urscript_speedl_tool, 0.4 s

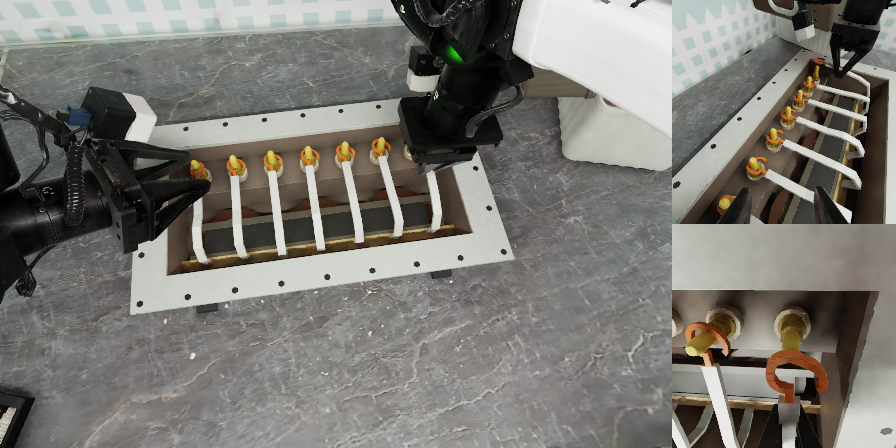R 119 459 297, -8 100 0, 98 8 16, 9. L -155 401 245, 74 39 55, 60 -1 -80, 41. Camera 565, 1 91 42, 100 -1 0

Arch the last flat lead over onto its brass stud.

speedl(in_tool([0.000, 0.001, -0.001, 0.00, 0.00, 0.00]), a=5) # right
rq_move(255) # right
speedl(in_tool([0.000, 0.000, 0.000, 0.00, 0.00, 0.00]), a=5) # left
rq_move(139) # left
